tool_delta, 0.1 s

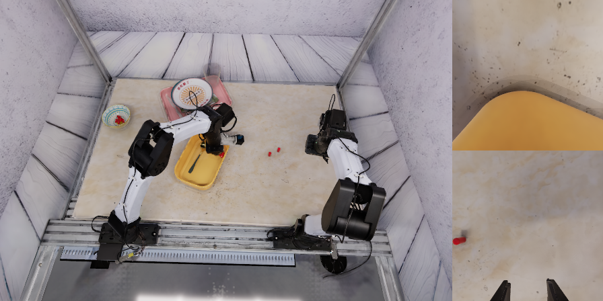R 342 829 471, 8 91 41, 98 0 -20, 29. L -32 927 513, 9 100 2, 5 2 -100, 21. Camera 951, 1 87 48, 100 -1 0

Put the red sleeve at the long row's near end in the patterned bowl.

R500500500500500500501 L498505491499498500501
